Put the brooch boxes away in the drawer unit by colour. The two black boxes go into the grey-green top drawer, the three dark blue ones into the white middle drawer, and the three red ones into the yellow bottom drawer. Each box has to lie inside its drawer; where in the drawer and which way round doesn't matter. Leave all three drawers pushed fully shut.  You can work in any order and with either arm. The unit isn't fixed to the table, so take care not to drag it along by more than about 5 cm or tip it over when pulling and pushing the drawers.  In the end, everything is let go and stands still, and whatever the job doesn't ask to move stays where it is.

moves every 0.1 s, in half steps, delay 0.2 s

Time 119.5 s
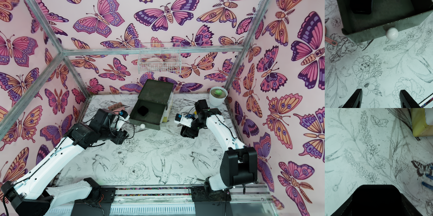C551 R526685354452587514531502595057 L447665341531583547583500444050

R423414497492504497500
R414418506492504497500
R421442515492504497500
R430464520492506497500
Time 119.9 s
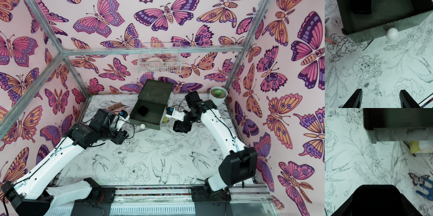C551 R513669354451586514529501596057 L447665341531583547583500444050

R438478523494506497500
R458488519494506497500
R453492526498504498500
R447494532
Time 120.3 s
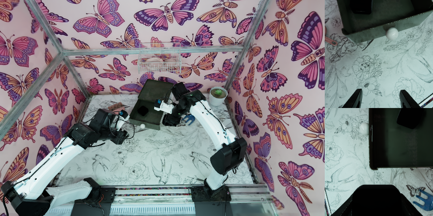C551 R500661358451586513528502596057 L447665341531583547583500444050

R432496542500500500500
R448502534
R452512538
R450518542500502500500
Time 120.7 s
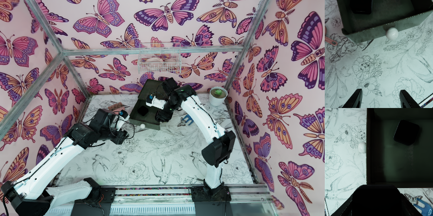C551 R490659363451586513527502596057 L447665341531583547583500444050

R438518555
R449522544
R461540545502500500500
R473556543502500500500
